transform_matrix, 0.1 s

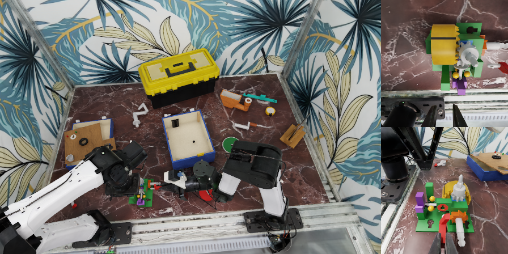R 137 87 67, 3 97 -23, 100 -3 0, 7. L 112 198 116, -1 1 -100, -3 -100 -1, 21. Camera -139 -7 882, 55 -3 -84, -8 -100 -1
right matrix: 0.009 0.999 0.033 0.137 0.230 -0.034 0.973 0.087 0.973 -0.001 -0.230 0.067; gripper: 0.007
left matrix: 1.000 -0.026 -0.010 0.112 -0.026 -1.000 0.011 0.198 -0.011 -0.011 -1.000 0.116; gripper: 0.021

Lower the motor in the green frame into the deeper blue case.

right matrix: 0.009 0.999 0.033 0.136 0.230 -0.034 0.973 0.086 0.973 -0.002 -0.231 0.067; gripper: 0.000
left matrix: 0.999 -0.033 -0.002 0.114 -0.033 -0.999 0.008 0.196 -0.002 -0.008 -1.000 0.098; gripper: 0.020
